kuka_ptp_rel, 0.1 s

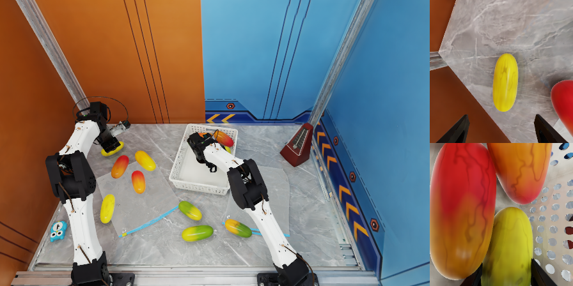R joints 33 149 127 -56 44 12, 513 -106 35, 52 -49 -70, 9 -78 62, 50. L joints 9 135 122 -54 -9 58, 543 418 104, 38 22 -90, -65 -63 -42, 76. Camera -136 -58 890, 65 -1 -76, 0 -100 1

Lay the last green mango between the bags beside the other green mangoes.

R: PTP_REL {A1 0.60, A2 -1.09, A3 0.38, A4 -2.14, A5 0.10, A6 0.88}
R: GRIP(40.8)
L: GRIP(75.6)
